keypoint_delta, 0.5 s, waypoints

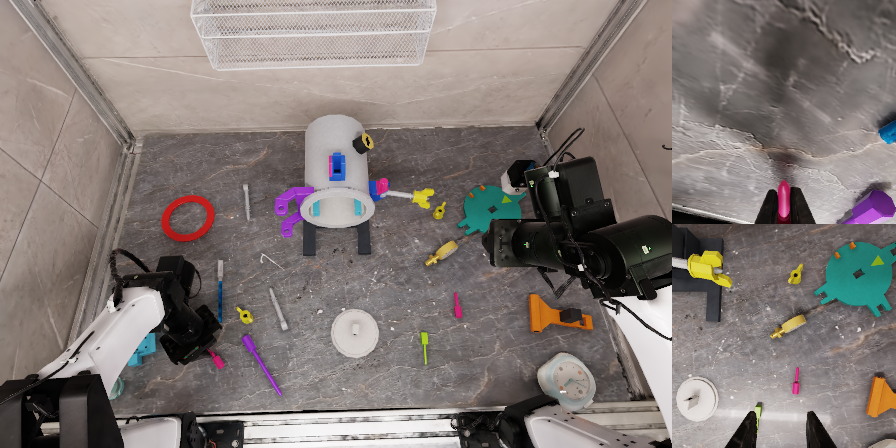R 261 559 256, -10 89 45, 100 9 5, 31. L -256 810 125, 17 96 -22, 74 2 67, 6. Camera 838, 0 89 45, 100 0 0

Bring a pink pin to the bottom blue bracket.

R392512431447407567429438571 L556391498543484573566495573
